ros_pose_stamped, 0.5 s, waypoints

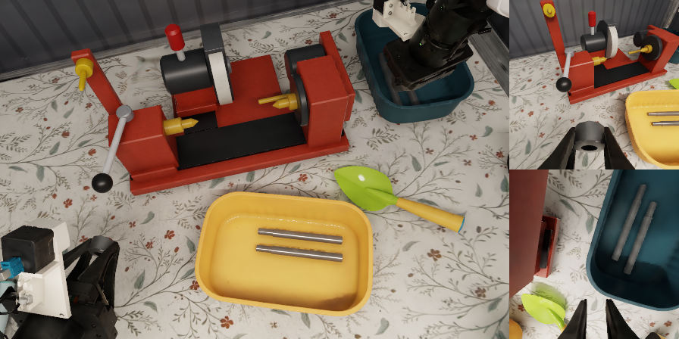R 423 -292 126, 24 5 -97, 21 -98 1, 21. L 240 167 186, 86 -35 -37, -38 -93 0, 28. Camera 61 -12 625, 48 -4 -88, -22 -97 -8
right_pose: {position: {x: 0.4232, y: -0.2917, z: 0.1257}, orientation: {x: -0.987, y: -0.105, z: -0.124, w: 0.010}}
right_gripper: {position: 0.0212}
left_pose: {position: {x: 0.2403, y: 0.1673, z: 0.1856}, orientation: {x: 0.812, y: -0.160, z: 0.550, w: 0.107}}
left_gripper: {position: 0.0281}

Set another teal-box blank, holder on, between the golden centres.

right_pose: {position: {x: 0.4952, y: -0.3305, z: 0.1044}, orientation: {x: -0.994, y: 0.031, z: -0.102, w: -0.003}}
right_gripper: {position: 0.0274}
left_pose: {position: {x: 0.2403, y: 0.1673, z: 0.1858}, orientation: {x: 0.812, y: -0.160, z: 0.551, w: 0.108}}
left_gripper: {position: 0.0149}
